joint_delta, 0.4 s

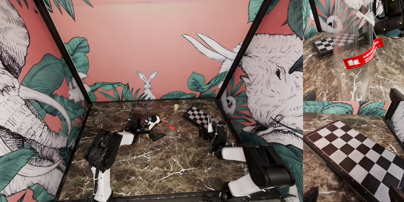R joints 1 89 23 39 9 -3, 382 -329 79, 87 -17 -46, -13 -98 12, 97. L joints -23 113 56 37 57 17, 367 -9 136, 13 -97 -18, -99 -14 2, 96. Camera -83 79 850, 70 -4 -72, -5 -100 0

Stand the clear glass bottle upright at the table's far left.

L476525515538475476500
